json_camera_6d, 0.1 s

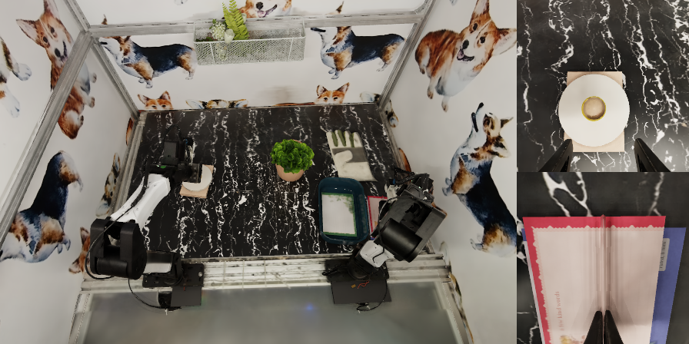R 468 161 1016, 5 35 94, 99 7 -8, 2. L -239 -4 1005, 10 -5 99, 99 11 -9, 55. Camera 983, -3 -52 -86
{"right": {"position": [0.468, 0.161, 1.016], "rotation": [0.093, -0.935, 0.343, 0.995, 0.071, -0.075], "gripper": 0.002}, "left": {"position": [-0.239, -0.004, 1.005], "rotation": [0.106, -0.993, -0.057, 0.989, 0.111, -0.094], "gripper": 0.055}}

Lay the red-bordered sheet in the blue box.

{"right": {"position": [0.459, 0.166, 1.003], "rotation": [0.100, -0.918, 0.383, 0.995, 0.083, -0.061], "gripper": 0.000}, "left": {"position": [-0.239, -0.003, 1.005], "rotation": [0.106, -0.993, -0.056, 0.989, 0.111, -0.093], "gripper": 0.056}}
